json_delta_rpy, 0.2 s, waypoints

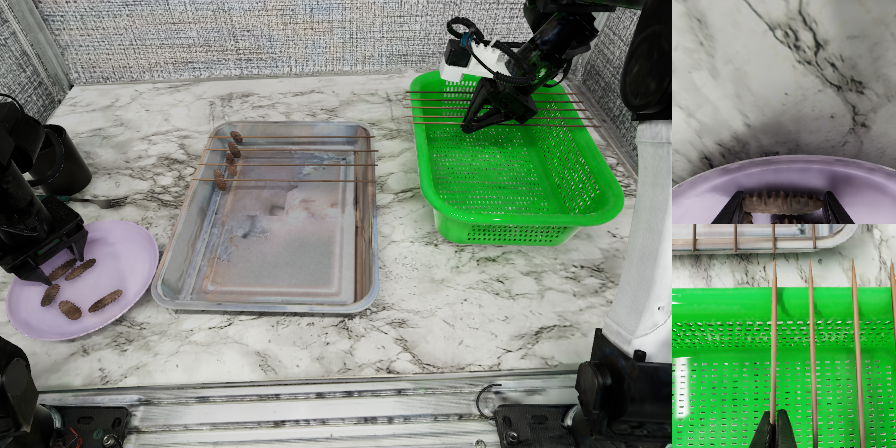R 432 -241 105, 3 55 -84, 100 -7 -1, 2. L 226 368 19, 4 10 -99, 83 -55 -2, 45. Camera -124 -39 500, 66 2 -75, 0 -100 -2

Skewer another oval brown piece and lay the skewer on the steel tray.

{"right": {"position": {"x": 0.0, "y": -0.3, "z": 13.2}, "grip": 0.00}, "left": {"position": {"x": -1.3, "y": -1.1, "z": 14.5}, "rotation": {"roll": -0.5, "pitch": 0.2, "yaw": 0.1}, "grip": 0.48}}
